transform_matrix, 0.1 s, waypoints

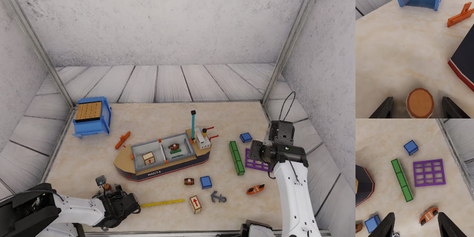R 266 -371 202, 54 -13 -83, -35 -94 -8, 61. L 209 246 22, 78 39 -50, 44 -90 -2, 62. Camera -136 -49 865, 66 -1 -75, -2 -100 -1
right matrix: 0.768 -0.345 0.539 0.266 -0.330 -0.935 -0.130 -0.371 0.549 -0.078 -0.832 0.202; gripper: 0.061
left matrix: 0.453 0.440 0.775 0.209 0.201 -0.898 0.392 0.246 0.869 -0.022 -0.495 0.022; gripper: 0.062

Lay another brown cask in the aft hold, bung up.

right matrix: 0.773 -0.340 0.536 0.266 -0.323 -0.938 -0.130 -0.370 0.546 -0.072 -0.834 0.202; gripper: 0.062
left matrix: 0.444 0.431 0.786 0.210 0.227 -0.902 0.367 0.243 0.867 0.015 -0.498 0.023; gripper: 0.063
